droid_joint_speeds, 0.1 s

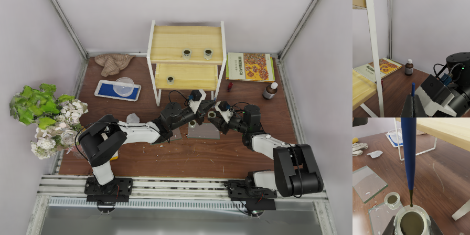R joints 9 77 21 28 -45 -20, 294 -144 108, 50 79 -35, 84 -54 -1, 34. L joints -54 103 52 52 8 -4, 294 -127 224, 48 -88 1, -87 -48 7, 2. Camera -146 -8 949, 46 3 -89, 2 -100 -2

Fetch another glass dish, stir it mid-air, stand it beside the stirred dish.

[0.14, 0.01, -0.14, 0.22, 0.13, 0.09, 0.75, 0.09, -0.50, -0.51, -0.01, 0.01, -0.06, 1.00]
